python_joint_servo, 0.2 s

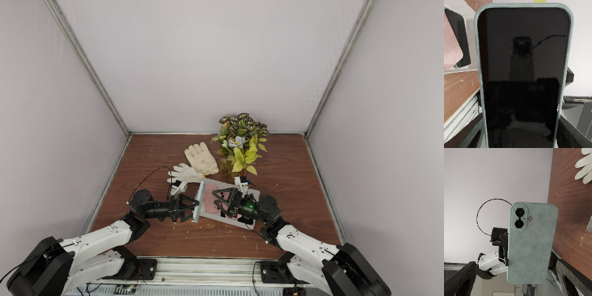R joints 35 62 15 49 -36 87, 202 -36 227, 32 95 2, 8 -1 -100, 88. L joints -31 64 16 43 54 -85, 174 42 203, 9 -99 -6, -2 -6 100, 74. Camera -111 -77 880, 65 3 -76, 2 -100 -2
right.servo_j([0.611, 1.088, 0.260, 0.857, -0.626, 1.520])
right.gripper.move(0.088)
left.servo_j([-0.549, 1.109, 0.272, 0.757, 0.943, -1.489])
left.gripper.move(0.074)

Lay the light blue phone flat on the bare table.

right.servo_j([0.576, 1.024, 0.363, 0.362, -0.696, 1.298])
left.servo_j([-0.473, 1.003, 0.454, 0.064, 0.983, -1.126])
left.gripper.move(0.033)
